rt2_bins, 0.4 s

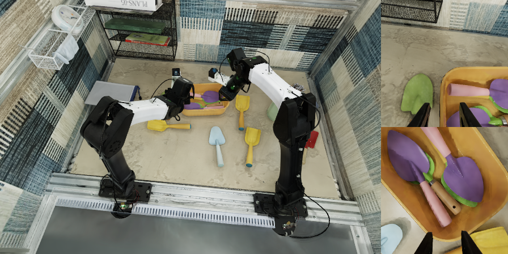R 426 -61 118, 18 31 -93, 88 -47 1, 34. L 426 140 128, 84 7 -53, 11 -99 5, 35. Camera -182 46 845, 51 3 -86, 9 -100 2

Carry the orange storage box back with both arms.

0 138 115 129 154 119 41 161 128 127 128 128 126 127 154
